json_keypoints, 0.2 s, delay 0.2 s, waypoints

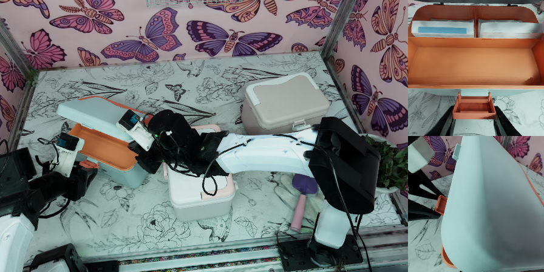R 264 142 171, 45 76 -47, 86 -51 -1, 0. L 240 270 124, 67 -39 -64, -49 -87 1, 43. Camera -128 5 782, 55 -6 -83, -10 -99 0
{"right": {"points": [210.7, 51.2, 227.8, 255.6, 147.4, 171.0, 272.8, 137.2, 170.9]}, "left": {"points": [159.7, 316.2, 200.6, 224.1, 242.5, 124.5, 255.0, 296.9, 123.6]}}

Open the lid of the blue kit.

{"right": {"points": [241.8, 36.3, 268.3, 294.4, 128.1, 210.7, 310.7, 116.5, 210.5]}, "left": {"points": [160.5, 316.4, 197.8, 225.3, 249.4, 118.1, 250.1, 292.9, 117.6]}}
